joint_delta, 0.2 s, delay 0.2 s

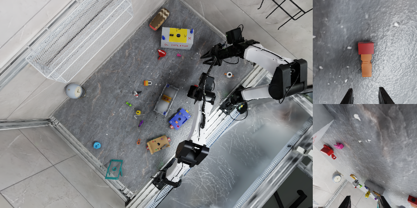R joints -28 87 45 -30 -45 64, 308 -336 82, 51 53 -67, -82 9 -56, 35. L joints -65 134 116 -59 -1 1, 214 -161 56, 10 -20 -98, -91 -41 -1, 32. Camera 289 91 928, 5 -5 -100, -73 -68 0

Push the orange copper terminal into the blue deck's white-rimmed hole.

R500500500500500500499 L498502506514508495499
